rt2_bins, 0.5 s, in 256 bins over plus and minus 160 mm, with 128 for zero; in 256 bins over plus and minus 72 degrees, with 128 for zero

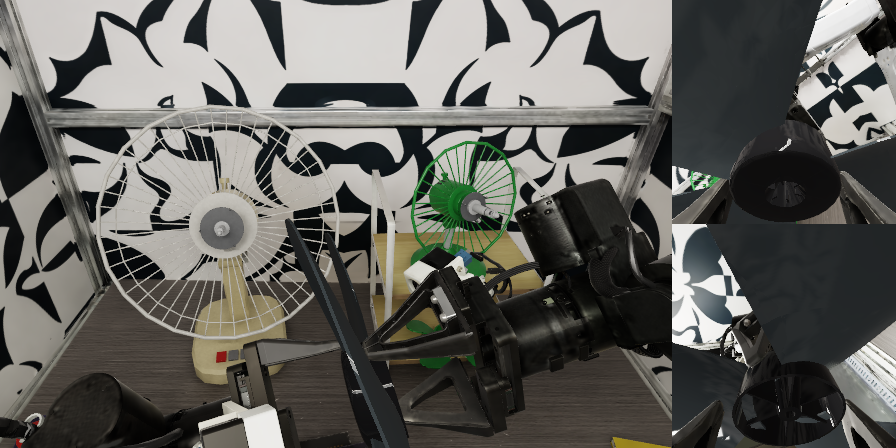R 185 -44 380, -13 94 -32, 11 -31 -94, 90. L 181 -10 364, 13 -95 27, -73 -28 -63, 78. Camera -52 6 671, 85 0 -52, 0 -100 0

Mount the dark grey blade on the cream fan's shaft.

0 132 105 135 128 127 127 1 143 160 122 127 137 139 70
